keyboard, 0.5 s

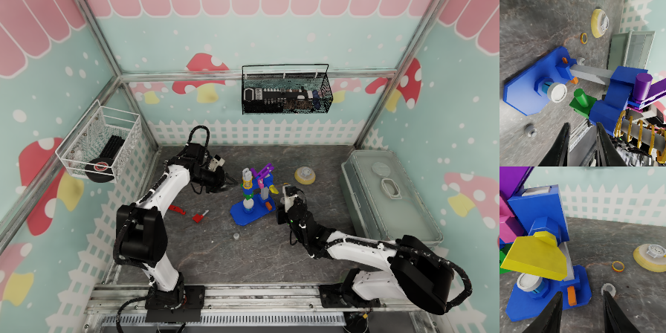R 125 735 424, -29 34 89, 96 5 29, 40. L -66 692 464, 79 60 11, 60 -80 3, 24. Camera 883, 0 78 63, 100 0 0

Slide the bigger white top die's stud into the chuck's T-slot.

R> d26 f38 w28 k4 e4 l1 L> a4 s10 i10 e4 l1 z33
